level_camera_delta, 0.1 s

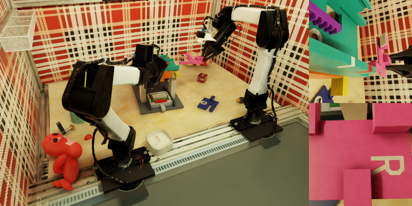R 249 423 994, -58 80 -14, -21 2 98, 18. L 41 400 843, 49 28 83, 42 -91 6, 31. Camera 640, 0 58 82, 100 0 0

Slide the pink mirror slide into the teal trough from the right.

R495500498500499499482 L500500500500500500501
